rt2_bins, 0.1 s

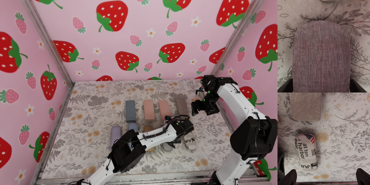R 346 -311 152, -1 0 -100, 0 -100 0, 85. L 265 -121 20, 31 0 -95, -3 -100 -1, 80. Camera -43 74 805, 65 -4 -76, -4 -100 2

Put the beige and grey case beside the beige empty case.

0 128 128 128 128 128 128 28 128 128 128 128 128 128 41
